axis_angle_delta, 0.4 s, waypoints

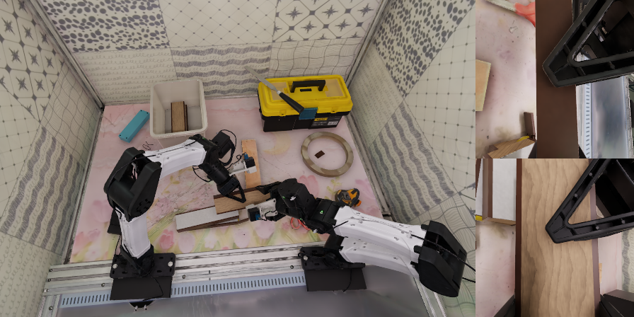R 182 -82 116, 52 59 -62, 70 13 71, 60. L 182 -17 114, -50 -63 -60, -70 -12 70, 22. Camera -158 9 920, 52 -2 -85, -4 -100 0

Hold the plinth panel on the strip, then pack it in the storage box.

right position: 0.0 0.0 0.0; rotation: 0.84 -0.53 -0.08 0.1; gripper: 8.8
left gripper: 0.0
